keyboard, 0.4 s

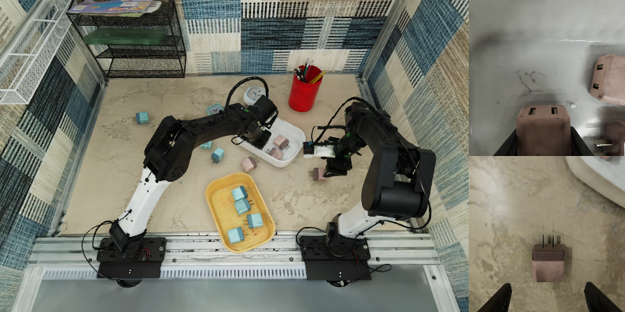R 283 783 431, -26 97 1, 9 1 100, 67. L 71 827 565, 23 92 33, 81 1 -59, 41. Camera 860, -2 86 52, 100 2 0

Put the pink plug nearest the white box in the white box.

R> d4 f37 w5 i1 e1 L> a3 r19 s3 z11
